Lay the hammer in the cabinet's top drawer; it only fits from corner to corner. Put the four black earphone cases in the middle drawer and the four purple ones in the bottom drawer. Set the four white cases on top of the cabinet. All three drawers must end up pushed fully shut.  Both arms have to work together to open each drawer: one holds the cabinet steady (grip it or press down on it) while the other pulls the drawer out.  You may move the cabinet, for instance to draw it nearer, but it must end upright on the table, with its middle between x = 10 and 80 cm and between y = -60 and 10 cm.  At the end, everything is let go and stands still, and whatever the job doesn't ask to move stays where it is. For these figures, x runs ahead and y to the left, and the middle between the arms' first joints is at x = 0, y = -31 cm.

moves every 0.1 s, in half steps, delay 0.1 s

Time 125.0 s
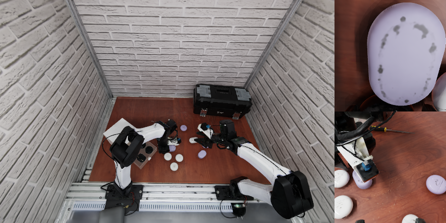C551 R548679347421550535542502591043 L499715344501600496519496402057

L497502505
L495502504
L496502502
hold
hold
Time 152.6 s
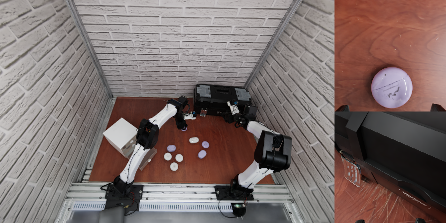C551 R606684398461551577590503544043 L535705386536593503515497401073

L508542498
L505540496
L505538496
L503540495
L504540493
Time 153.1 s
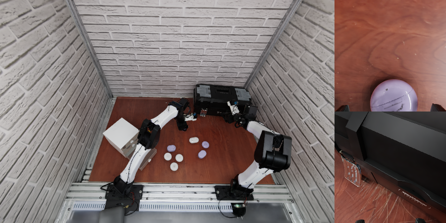C551 R606684398461551577590503544043 L537710387536593503515498401073

L502538492
L500532493
L498528492
L495524492
L495522492
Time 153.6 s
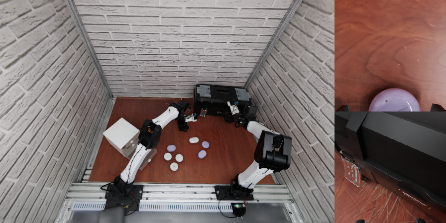C551 R606684398461551577590503544043 L538712387536593503515498401073

L494522491
L494522491
L494520491
L497514493
L498506499
L499500502
